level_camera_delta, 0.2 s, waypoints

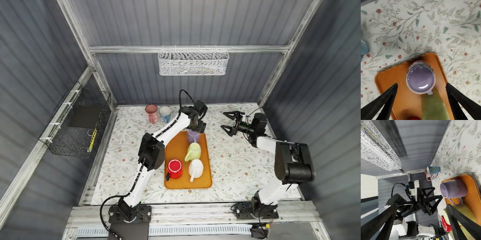R 245 694 557, -83 12 54, 2 98 -19, 91. L 78 769 559, 15 92 36, 94 -2 -34, 90. Camera 901, -1 78 63, 100 1 0

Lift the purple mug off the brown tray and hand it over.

R500500500500500500500 L498504496497500501501
